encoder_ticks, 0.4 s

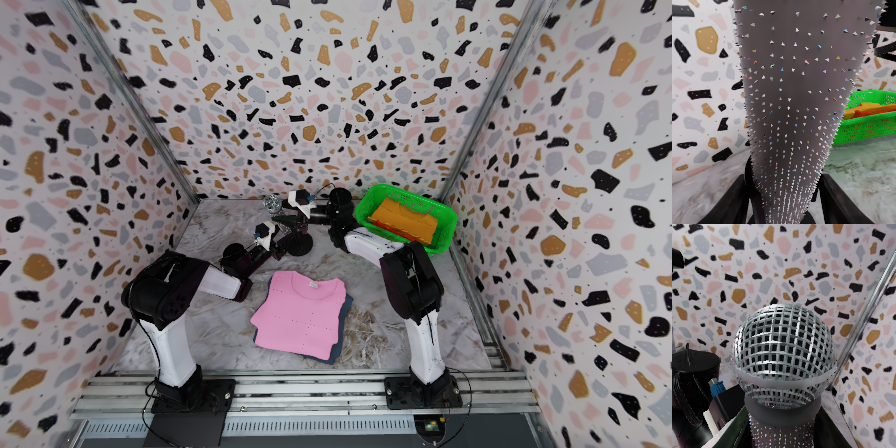R joints 29 122 88 46 -60 -7, 406 94 302, 1 99 10, 95 -4 31, 37. L joints -18 115 40 81 22 3, 439 94 173, 76 -64 11, -63 -77 -9, 50. Camera -56 -59 798, 64 -2 -77, -1 -100 1
2382,3436,3049,2572,1370,1974,37,1838,3358,2508,2972,2302,2082,50

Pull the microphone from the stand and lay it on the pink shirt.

2374,3465,3041,2573,1382,1963,0,1840,3374,2500,2937,2311,2087,8
